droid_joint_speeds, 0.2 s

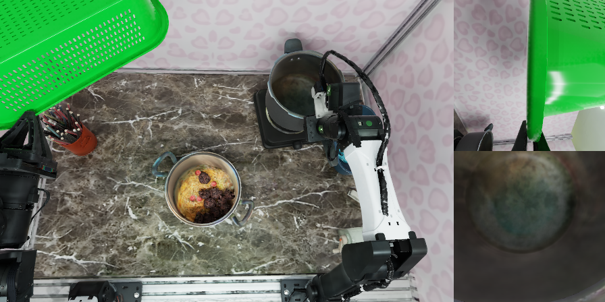R joints 2 108 105 -61 1 -7, 461 -291 194, 42 0 -91, 14 -99 7, 49. L joints 0 56 73 -12 3 -89, 342 302 482, 100 -4 7, -7 0 100, 8. Camera 150 0 920, 31 -5 -95, -1 -100 5

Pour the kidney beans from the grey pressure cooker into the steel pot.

[0.01, -0.03, -0.18, 0.17, 0.01, -0.01, 0.93, 0.05, -0.04, -0.06, -0.02, 0.13, 0.03, 1.00]
